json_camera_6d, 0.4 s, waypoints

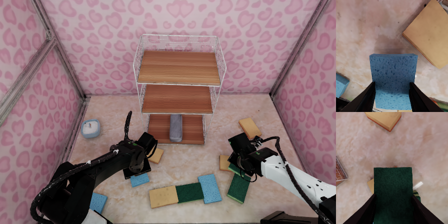R 318 214 858, 21 22 95, 80 52 -30, 58. L -135 257 866, -11 50 86, 93 -26 27, 61. Camera 885, -1 -64 -77
{"right": {"position": [0.318, 0.214, 0.858], "rotation": [0.561, -0.825, 0.067, 0.800, 0.520, -0.300], "gripper": 0.058}, "left": {"position": [-0.135, 0.257, 0.866], "rotation": [-0.353, -0.826, 0.439, 0.930, -0.255, 0.266], "gripper": 0.061}}

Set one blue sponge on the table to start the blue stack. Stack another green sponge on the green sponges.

{"right": {"position": [0.314, 0.239, 0.833], "rotation": [0.532, -0.845, 0.056, 0.820, 0.497, -0.282], "gripper": 0.018}, "left": {"position": [-0.154, 0.256, 0.867], "rotation": [-0.296, -0.854, 0.427, 0.954, -0.239, 0.184], "gripper": 0.021}}
